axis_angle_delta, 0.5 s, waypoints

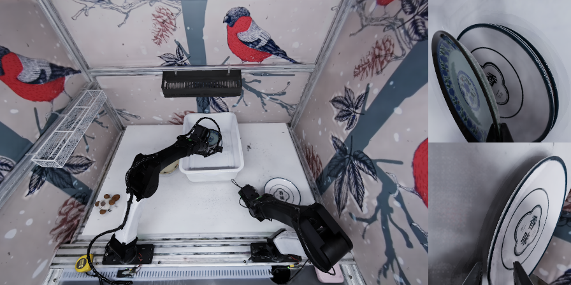R 198 -327 24, 40 -58 -71, 43 -57 70, 30. L 518 -5 85, 62 -21 -75, -72 21 -66, 4. Camera -121 -63 877, 64 1 -77, -1 -100 -2

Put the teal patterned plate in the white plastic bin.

right position: 0.0 0.0 -0.2; rotation: 0.94 -0.02 -0.35 0.2; gripper: 3.0
left position: -0.4 0.5 -2.1; rotation: 0.55 0.72 0.43 2.7; gripper: 0.0
